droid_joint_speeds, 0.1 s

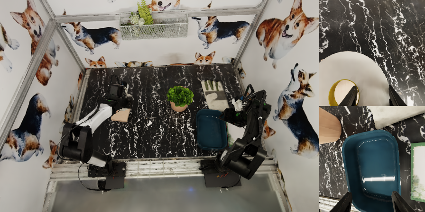R joints -34 67 56 -72 -29 -15, 209 -340 159, 33 34 -88, -20 -89 -42, 58. L joints -16 85 53 -19 4 -9, 370 192 122, 58 -23 -78, -19 -97 15, 44. Camera -191 1 983, 52 1 -86, -3 -100 -3

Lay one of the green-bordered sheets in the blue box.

[-0.39, 0.30, -0.13, 0.72, 0.68, -0.53, 0.37, 0.02, 0.18, -0.19, 0.16, 0.04, 0.01, 1.00]
